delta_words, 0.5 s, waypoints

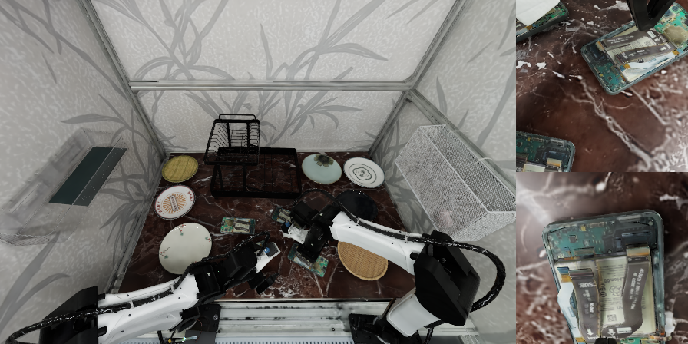R 176 740 234, -5 100 -6, 61 8 79, 0. L 33 708 196, 67 63 40, 51 1 -86, 94. Camera 795, 0 77 64, 100 0 0

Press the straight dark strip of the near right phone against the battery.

R left 7 down 22 near 7 tipnear 4 ccw 8 tipleft 1 L right 18 up 33 away 10 tipaway 4 tipright 7 open 1
